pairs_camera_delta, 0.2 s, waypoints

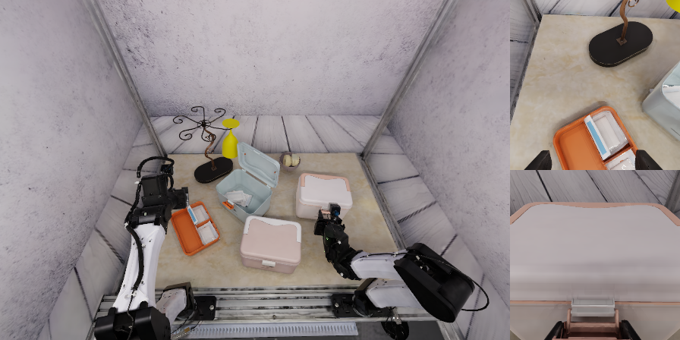R 288 177 874, 12 -57 81, 99 9 -8, 43. L -285 85 786, -7 -15 99, 100 -6 6, 60. Camera 900, 1 -65 -76

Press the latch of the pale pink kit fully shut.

R: position x=+4 y=+24 z=+9 rotation rx=-15.8 ry=+0.5 rz=-1.3 grip=-3 | L: position x=+0 y=+0 z=+0 rotation rx=+0.0 ry=-0.1 rz=+0.0
